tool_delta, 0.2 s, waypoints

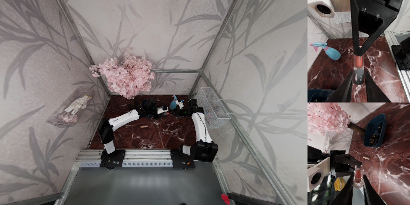R 157 621 404, -83 47 31, 55 80 24, 22. L 104 651 404, 85 51 14, 8 13 -99, 26. Camera 899, 1 77 64, 100 -2 0

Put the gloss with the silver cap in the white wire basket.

R500500500500500500492 L501499500502501500513
